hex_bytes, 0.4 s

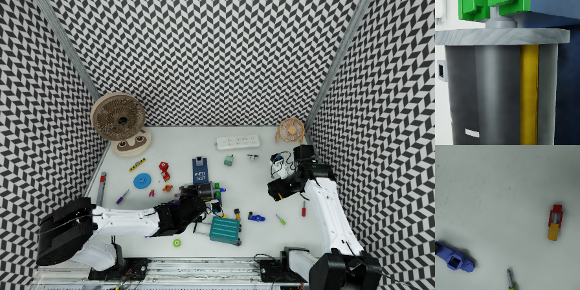R 233 696 362, -16 93 32, 90 1 43, 92. L -91 776 357, 22 62 76, 9 76 -64, 92. Camera 871, -1 77 64, 100 1 0

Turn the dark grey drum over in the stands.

8017FF80280080180C0078117E97FC8108017F600E
